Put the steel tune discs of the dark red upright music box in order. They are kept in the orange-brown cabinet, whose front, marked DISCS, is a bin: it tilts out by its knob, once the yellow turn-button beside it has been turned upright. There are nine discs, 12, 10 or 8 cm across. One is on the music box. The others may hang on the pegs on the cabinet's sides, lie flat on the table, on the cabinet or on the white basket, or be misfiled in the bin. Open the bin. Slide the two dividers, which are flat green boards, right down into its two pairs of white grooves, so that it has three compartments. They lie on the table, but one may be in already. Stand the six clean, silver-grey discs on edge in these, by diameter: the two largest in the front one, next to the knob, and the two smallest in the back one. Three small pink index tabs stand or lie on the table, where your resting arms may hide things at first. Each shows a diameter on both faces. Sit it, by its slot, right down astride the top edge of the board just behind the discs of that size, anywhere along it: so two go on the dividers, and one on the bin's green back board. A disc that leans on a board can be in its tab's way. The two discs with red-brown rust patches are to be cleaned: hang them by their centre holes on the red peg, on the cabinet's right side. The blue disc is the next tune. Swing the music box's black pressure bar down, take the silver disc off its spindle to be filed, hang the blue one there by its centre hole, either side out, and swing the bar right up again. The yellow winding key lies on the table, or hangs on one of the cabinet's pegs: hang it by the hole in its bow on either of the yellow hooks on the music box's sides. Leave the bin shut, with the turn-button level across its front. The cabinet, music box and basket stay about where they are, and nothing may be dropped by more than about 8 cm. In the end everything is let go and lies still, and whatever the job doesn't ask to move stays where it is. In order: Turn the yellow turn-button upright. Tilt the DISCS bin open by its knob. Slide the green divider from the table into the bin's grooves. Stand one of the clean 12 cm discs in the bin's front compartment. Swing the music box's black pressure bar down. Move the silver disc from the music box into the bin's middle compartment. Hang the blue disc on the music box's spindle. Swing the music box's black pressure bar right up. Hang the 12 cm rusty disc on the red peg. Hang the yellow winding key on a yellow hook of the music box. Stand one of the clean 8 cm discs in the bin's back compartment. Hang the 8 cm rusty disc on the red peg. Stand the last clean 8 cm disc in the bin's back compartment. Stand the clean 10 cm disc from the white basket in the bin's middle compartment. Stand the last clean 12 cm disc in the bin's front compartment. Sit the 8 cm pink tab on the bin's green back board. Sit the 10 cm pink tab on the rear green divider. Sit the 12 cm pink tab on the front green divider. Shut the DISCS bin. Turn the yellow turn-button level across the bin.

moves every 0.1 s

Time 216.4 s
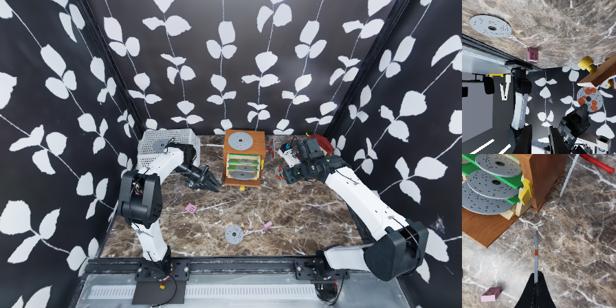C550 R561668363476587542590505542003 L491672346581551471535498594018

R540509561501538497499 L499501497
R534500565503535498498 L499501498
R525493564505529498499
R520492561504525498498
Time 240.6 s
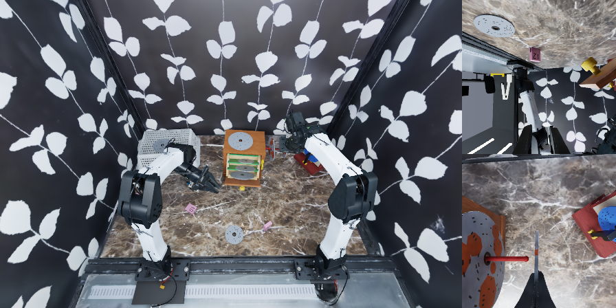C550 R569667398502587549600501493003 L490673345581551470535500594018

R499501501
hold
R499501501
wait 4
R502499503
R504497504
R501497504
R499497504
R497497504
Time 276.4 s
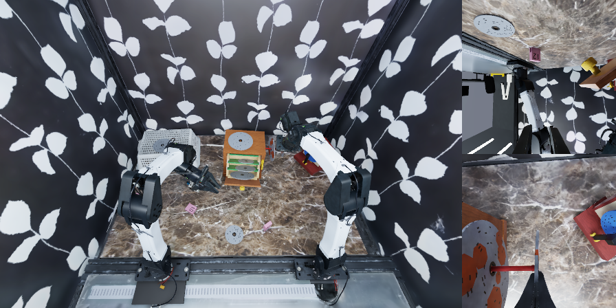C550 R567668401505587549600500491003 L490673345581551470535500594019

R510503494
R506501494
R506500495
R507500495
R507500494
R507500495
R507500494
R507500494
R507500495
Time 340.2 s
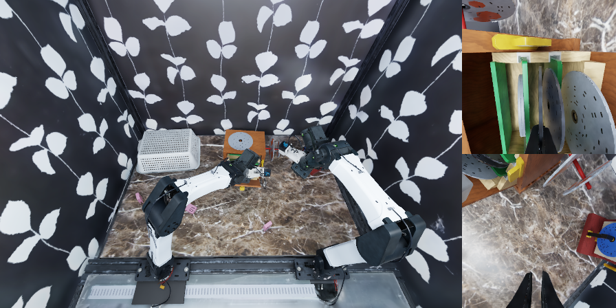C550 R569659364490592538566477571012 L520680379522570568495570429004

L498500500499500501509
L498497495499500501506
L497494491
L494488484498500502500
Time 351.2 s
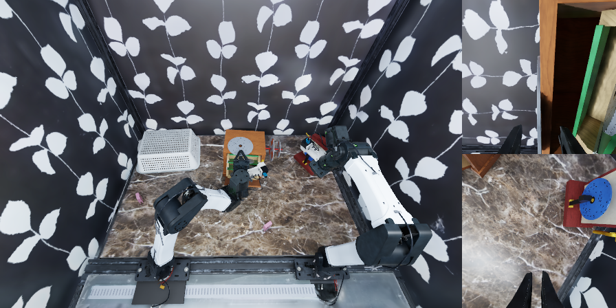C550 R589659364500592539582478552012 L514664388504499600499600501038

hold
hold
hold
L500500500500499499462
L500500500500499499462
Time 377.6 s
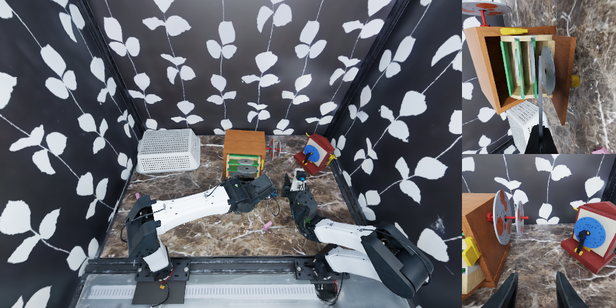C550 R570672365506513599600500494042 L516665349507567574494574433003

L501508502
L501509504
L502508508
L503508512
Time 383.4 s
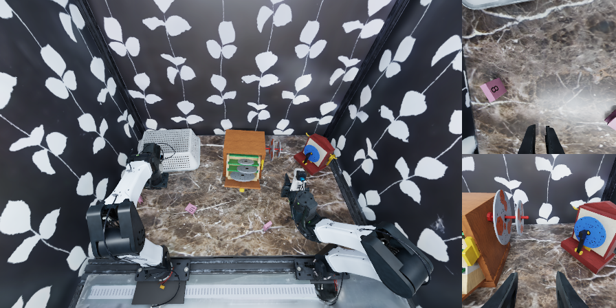C550 R570672365506513599600500494042 L418687356481597517598517509012

L441519495490467482500
L446516495492470484500
L452515495492473485500
L467510496494480488500
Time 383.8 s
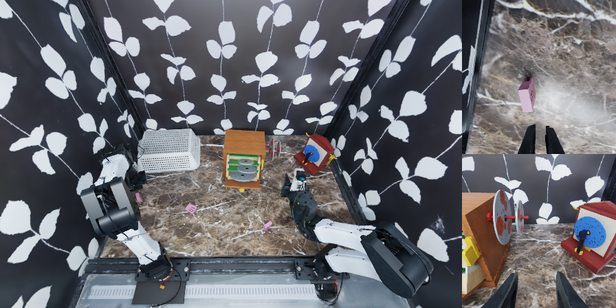C550 R570672365506513599600500494042 L396694356491599505591506541012

L477506496495485490500
L492501495496492493500
L502498495497496495500
L508496495497499496500
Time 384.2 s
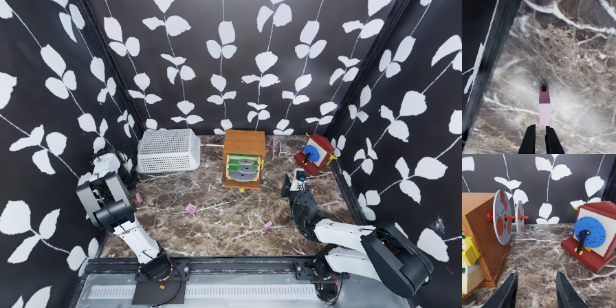C550 R570672365506513599600500494042 L391696356495600503587503549012

L508496495497499496500
L508496495497499497500
L507496496497499497500
L506497496498500497500
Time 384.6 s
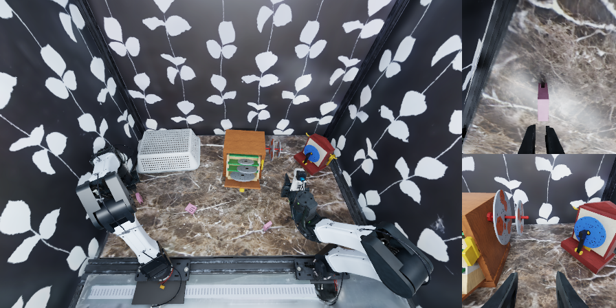C550 R570672365506513599600500494042 L391695355496600502587502550012

L504498497
L503500497
hold
hold
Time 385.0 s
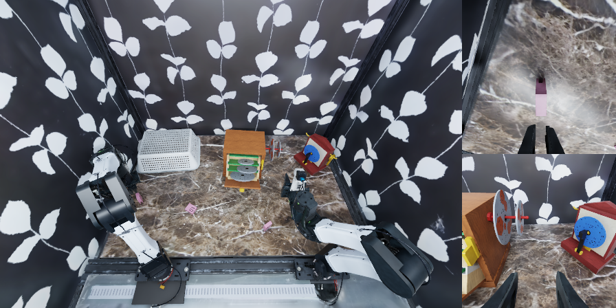C550 R570672365506513599600500494042 L392695354498600501587501550012

hold
hold
L498500503501500501524
L497500504502500502524
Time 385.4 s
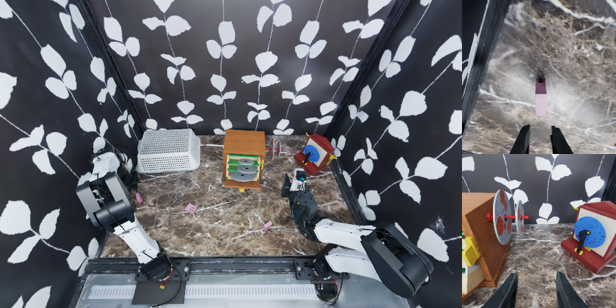C550 R570672365506513599600500494042 L392695354498600501587501550028

L497506505502500502514
L497512505502500502500
L499522502
L502531498
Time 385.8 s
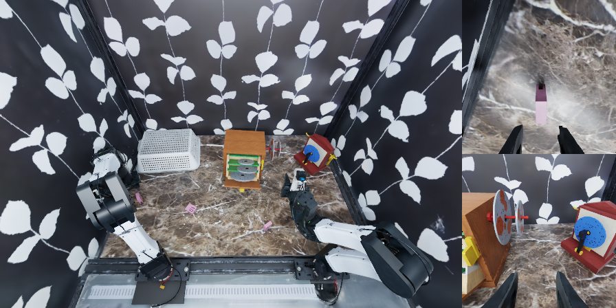C550 R570672365506513599600500494042 L392697355497600502587501550036

L503533497499501500500
L501529499
L500523501500501501500
L500519501
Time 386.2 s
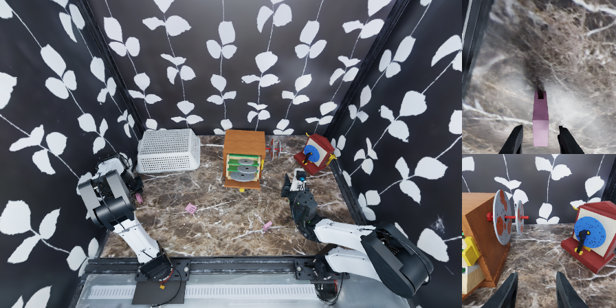C550 R570672365506513599600500494042 L393705354498600501587501550036

L500513500
L501509499
L501506499
L501506498
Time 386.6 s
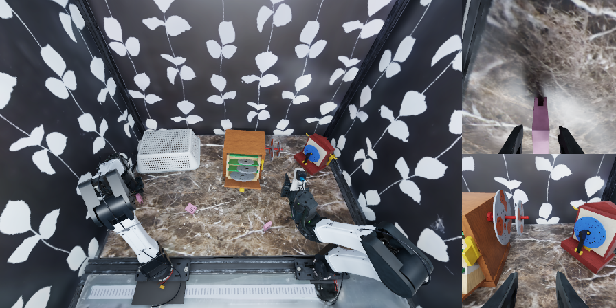C550 R570672365506513599600500494042 L392706355498600502587501550036

L502506497
L502506497
L502505497
L501502499
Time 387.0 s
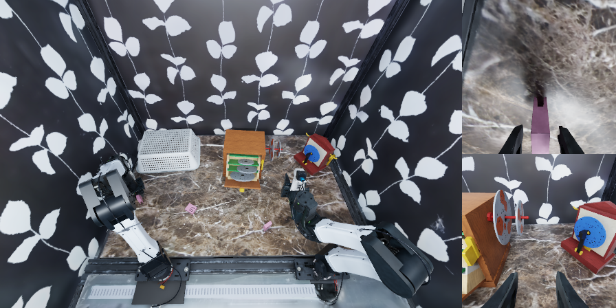C550 R570672365506513599600500494042 L393708354498600501587501550036

hold
hold
hold
hold
hold
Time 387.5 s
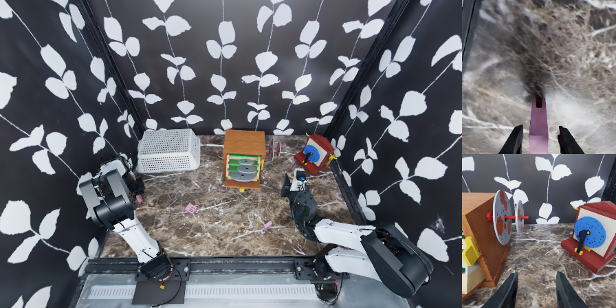C550 R570672365506513599600500494042 L393708354498600501587501550036

R488507497496496508500 L500500500500500500464
R476514494491491516500 L500500500499500500464
R459514489488485524500 L501500498499500499485
R446511486487480530500 L502500496498500499487
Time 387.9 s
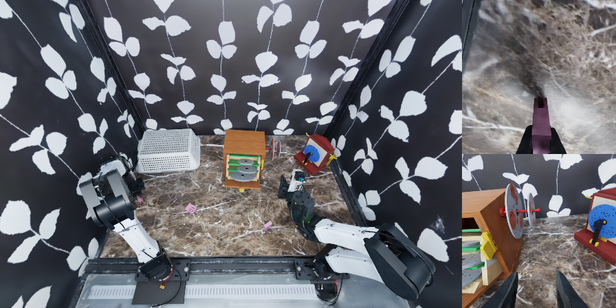C550 R563674364495519598599515502042 L393708354498600501587501550014

R441510484486478530500 L500492499499501500487
R441514483485478529500 L498483502501501502487
R452515485486482523500 L513472506506508507490
R462515488488486517500 L528462511511514512490
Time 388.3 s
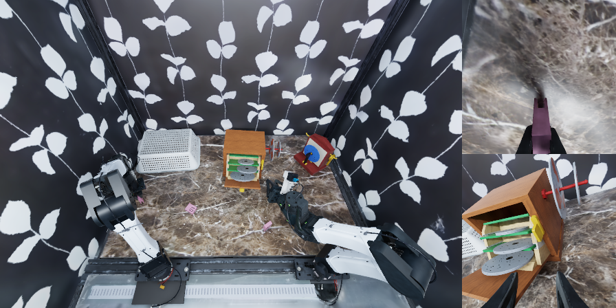C550 R546676360470525592589542518042 L396706354496600501589503546014

R477511492491492510500 L549459512516522516490
R487506495495495506500 L559464510518526518490
R493502497497497503500 L561472509517527519490
R495502498498498501500 L559475510517527521490
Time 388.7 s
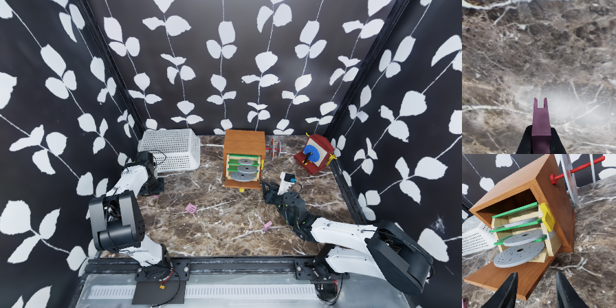C550 R542678358464527589585548519042 L419697355484597518598513516014

R496502498 L556471513518528522490
R497502498 L555467514518529523490
R497502498 L554462515518530524490
R498502498 L554460516518531526490
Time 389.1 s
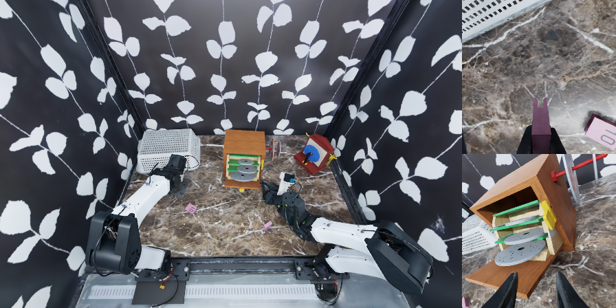C550 R542679358464528589585549520042 L442690357476589539592533481014

L554458516517532526490
L553455518517532526490
L555451524518532525490
L560448531520533523490
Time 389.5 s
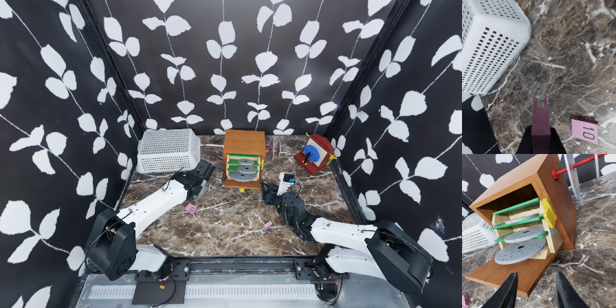C550 R542679358463529589585548520042 L462681359475577558567557452014

L565454535520533522490
L566460536519534521490
L563465538518531518490
L560467540518530515490
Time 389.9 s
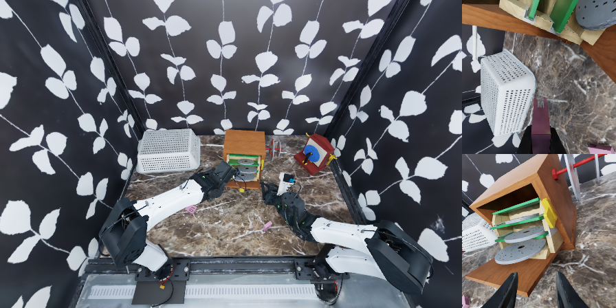C550 R542679358463529588585548520042 L482676366485566574531574440014

L556468540517527512490
L554470538517526510490
L550471535516523507490
L547472532514521505490
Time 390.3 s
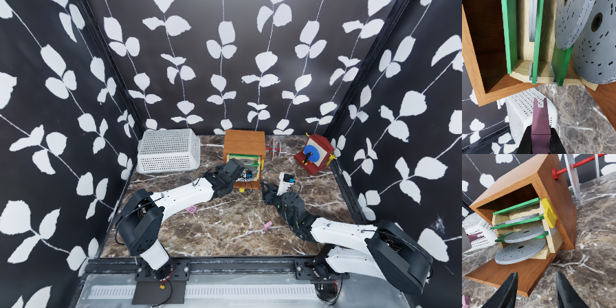C550 R542679358463529588585548520042 L496675374496558581503581442014

L540473528512516501490
L535472524511513499490
L524477521509508496490
L517481521508504495490
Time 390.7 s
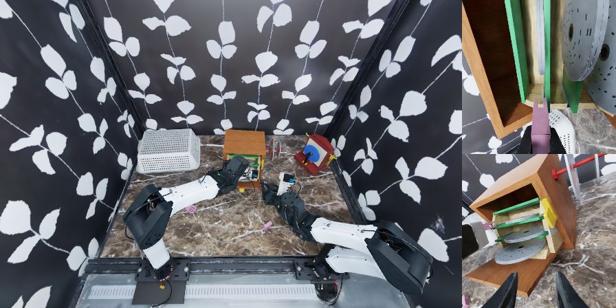C550 R542679358463529588585548520042 L503674379504555584491584446014

L512485520506502494490
L509486520506501494490
L507486517505500493490
L505484514505499493490
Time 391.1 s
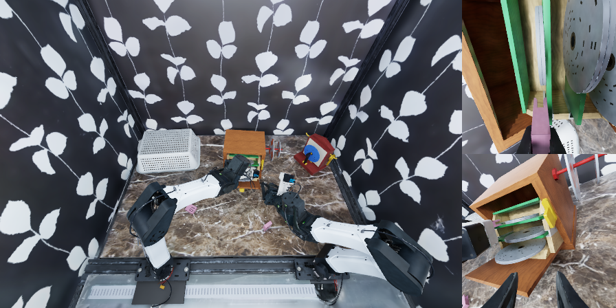C550 R542679358463529588585548520042 L504675381505554584490584446014

L506482512505499493490
L506482511505499493490
L506482511505499493490
L505482511505499493490
L505484510505499494490
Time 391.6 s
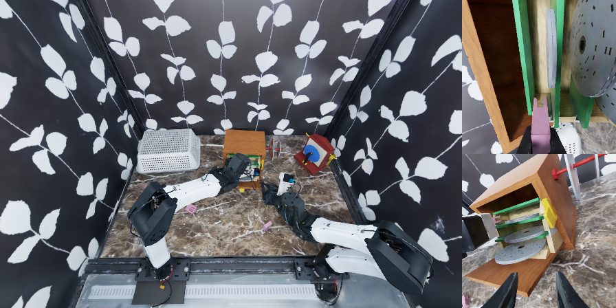C550 R542679358463529588585548520042 L505673383506552585492585448014

L502488508503499495490
L501494504502500497490
L500498501
hold
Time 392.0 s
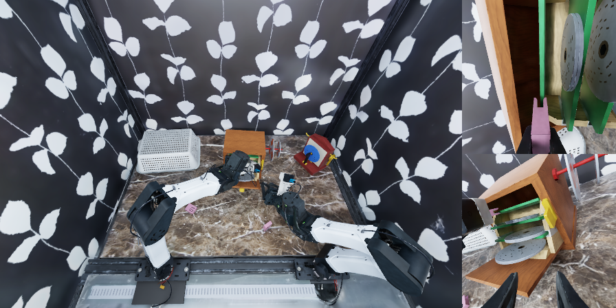C550 R542679358463529589585549520042 L506671385508550586495587451014

L500502499
L499502498
L499502498
L499502498
L499502498
L499502498
L499502498
L499502499
R497500507502501502500 L499502498
R493501513504502503500 L499502498
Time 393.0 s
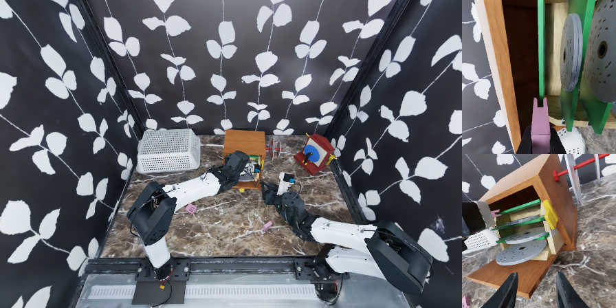C550 R541679358463527589585549520042 L506671385508550586495587450014

R492509516502502502500 L500501500
R494515515501502501500 L501500502
R498511508 L501500504
R500508503 L501500505
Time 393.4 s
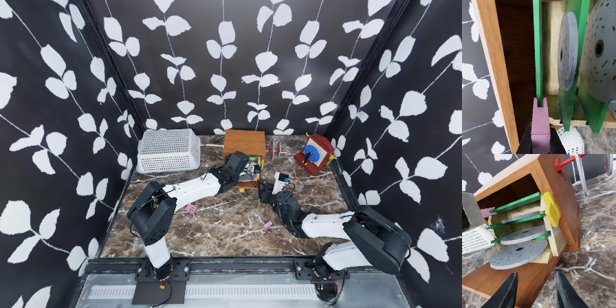C550 R538683361463528589585549520042 L506672384508550586495587450014

R502507499501502501500 L501501506
R503513496499502499500 L501502507
R504516495498502498500 L501502507
R506517496497502497500 L502503507
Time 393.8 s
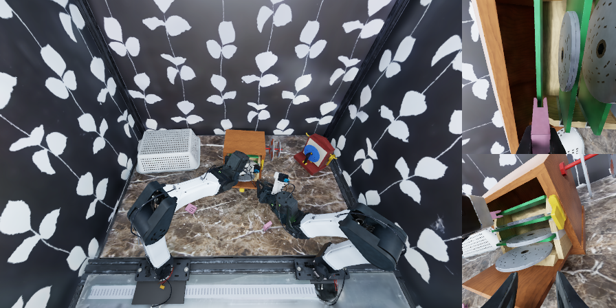C550 R537682362462524589583551522042 L506672385508550586496587450014

R508516497497502497500 L502502506
R508515497497502497500 L502501505
R508515497497502497500 L501500505
R508516497497502496500 L501500505
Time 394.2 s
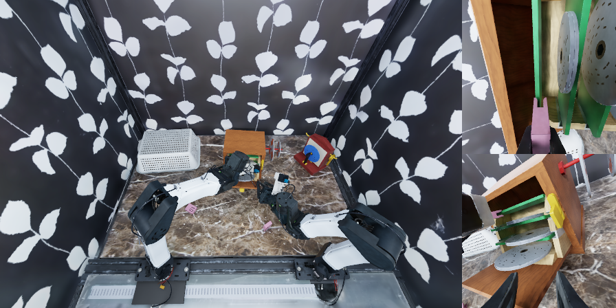C550 R537683361463525589584551521042 L506673385508550586496586450014

R507514498497502497500 L501500504
R504508499498501498500 L502498503
R503503500 L502496502
R503504500 L502495502
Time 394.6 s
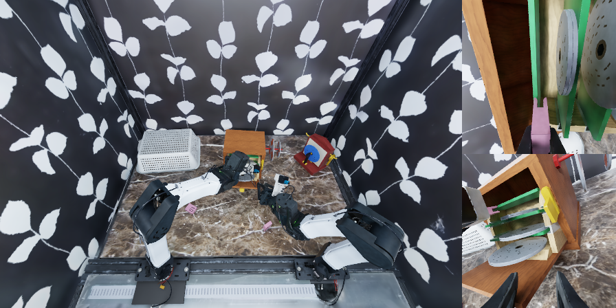C550 R538685361463526589584550520042 L506673386508550586495586450014

R502503499 L501496502
R501504499 L501498501
R501503499
R501503499
R501503499
R501503499
R501503499
R501503499
R501503499 L500501500
R501503499 L500501501
R501503499 L500502502
